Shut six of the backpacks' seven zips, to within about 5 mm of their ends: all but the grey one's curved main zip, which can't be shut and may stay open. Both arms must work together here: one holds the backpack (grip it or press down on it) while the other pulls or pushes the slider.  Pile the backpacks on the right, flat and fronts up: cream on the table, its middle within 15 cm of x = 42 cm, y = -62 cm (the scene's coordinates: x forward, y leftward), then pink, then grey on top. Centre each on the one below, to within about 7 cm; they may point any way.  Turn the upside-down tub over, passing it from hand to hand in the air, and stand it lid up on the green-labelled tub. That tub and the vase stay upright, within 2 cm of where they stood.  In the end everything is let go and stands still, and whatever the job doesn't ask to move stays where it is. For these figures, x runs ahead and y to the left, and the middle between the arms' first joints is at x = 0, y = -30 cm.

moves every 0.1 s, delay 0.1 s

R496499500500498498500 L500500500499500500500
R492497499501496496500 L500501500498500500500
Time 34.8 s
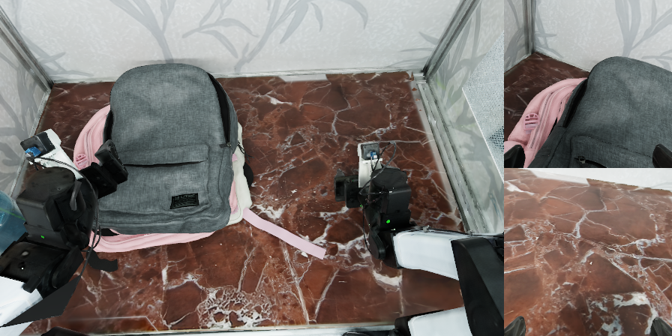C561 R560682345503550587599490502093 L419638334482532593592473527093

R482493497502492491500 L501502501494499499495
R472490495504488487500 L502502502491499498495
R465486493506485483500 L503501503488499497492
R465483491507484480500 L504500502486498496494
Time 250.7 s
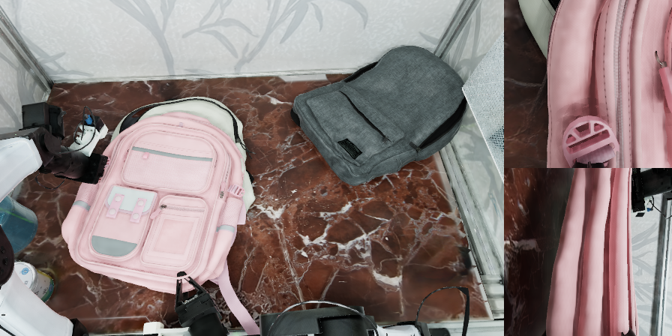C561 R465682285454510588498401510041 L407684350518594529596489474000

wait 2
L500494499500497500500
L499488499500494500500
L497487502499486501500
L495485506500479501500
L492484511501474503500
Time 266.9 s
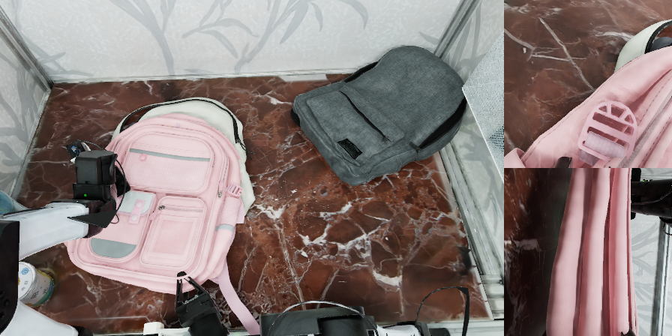C561 R465683285454510588498401510041 L405686347465567566586494551016

L498500500500499501493
L499501499500499501494
L499501499500499501495
L499502498499499501495
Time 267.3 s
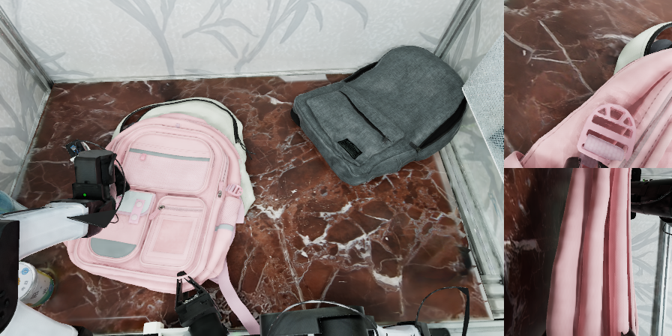C561 R465683285454510588498401510041 L405685348465566566586493551009

L499502498499499501495
L499502498499499501495
L499501498499499501506
L499501498
L498501498
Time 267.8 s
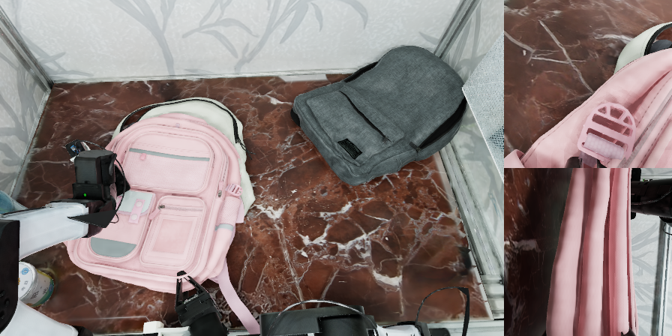C561 R465683285454510588498401510041 L405685348465566566586493551008

L498501498
L498502498
L499501498
L499501499
L499501498
L499501498
L499501498
L499501498
L499501499
L499502499
L499501499
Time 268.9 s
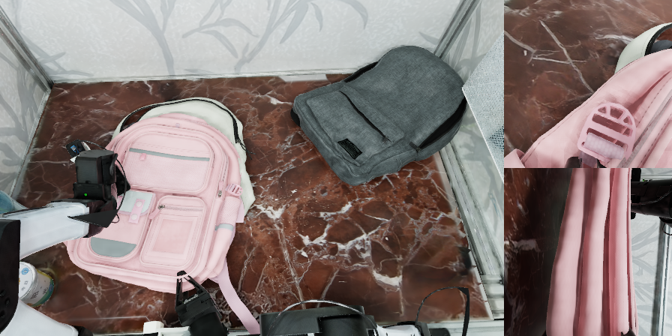C561 R465682285454510588498401510041 L405685348465566566585494552008

L499502497493501496500
L500502496486501493500
L500502494481502489500
L501502493478502486500
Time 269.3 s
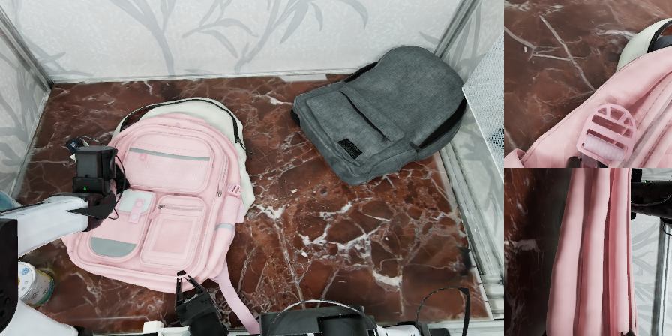C561 R465682286454510588498401510041 L405685348467574559585496553008

L501502492477502485500
L502502491477502485500
L502502491477502485500
L502502491477502485500
